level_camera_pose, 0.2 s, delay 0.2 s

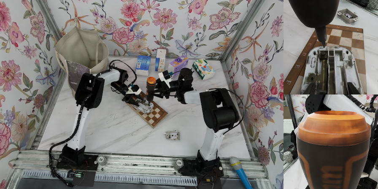R 44 661 467, -98 0 -18, -18 2 98, 39. L -11 810 487, 77 43 -47, -52 0 -86, 43. Camera 859, 0 83 55, 100 0 0
R511665367402500482482502598039 L497702372577543453448500414043

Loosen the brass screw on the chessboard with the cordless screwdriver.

R529669363404511527529549582000 L497702371577543453449497414054
